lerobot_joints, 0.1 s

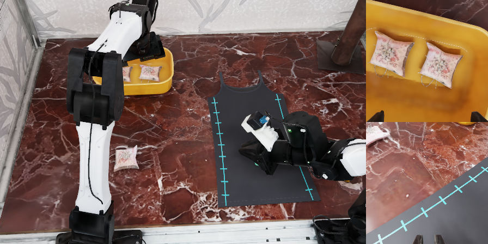R joints 44 71 16 20 -10 -5, 211 -60 71, 47 70 -55, 82 -57 -2, 13. L joints -13 123 110 -54 -8 -26, 502 207 124, 41 4 -91, 23 -97 6, 80. Camera -315 130 883, 61 -3 -79, -5 -100 0
{"right_j1.pos": 44.4, "right_j2.pos": 70.6, "right_j3.pos": 16.1, "right_j4.pos": 20.2, "right_j5.pos": -10.1, "right_j6.pos": -5.2, "right_grip.pos": 14, "left_j1.pos": -13.3, "left_j2.pos": 122.8, "left_j3.pos": 110.1, "left_j4.pos": -53.9, "left_j5.pos": -7.9, "left_j6.pos": -26.1, "left_grip.pos": 85}

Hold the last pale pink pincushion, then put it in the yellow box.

{"right_j1.pos": 44.0, "right_j2.pos": 69.4, "right_j3.pos": 14.8, "right_j4.pos": 23.0, "right_j5.pos": -11.7, "right_j6.pos": -6.4, "right_grip.pos": 13, "left_j1.pos": -14.4, "left_j2.pos": 114.9, "left_j3.pos": 103.3, "left_j4.pos": -58.7, "left_j5.pos": -9.8, "left_j6.pos": -41.7, "left_grip.pos": 87}
